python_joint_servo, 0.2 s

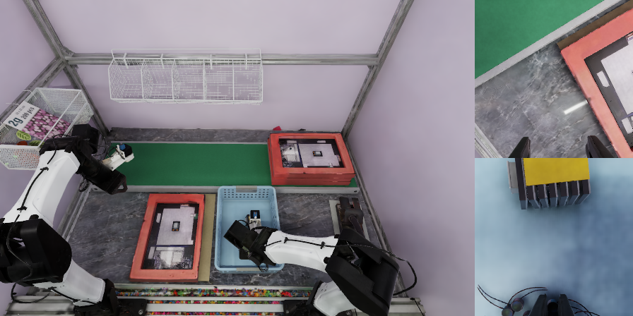R joints 55 84 37 -30 19 53, 195 -124 18, 41 -1 -91, 0 -100 1, 7. L joints 7 92 87 -73 8 36, 330 322 185, 20 -13 -97, -50 -86 1, 47. Camera -108 -61 873, 63 0 -78, 0 -100 1
right.servo_j([0.964, 1.472, 0.650, -0.519, 0.335, 0.921])
right.gripper.move(0.007)
left.servo_j([0.130, 1.602, 1.515, -1.280, 0.142, 0.635])
left.gripper.move(0.047)

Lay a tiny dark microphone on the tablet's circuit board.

right.servo_j([0.960, 1.416, 0.705, -0.668, 0.332, 0.917])
right.gripper.move(0.003)
left.gripper.move(0.048)
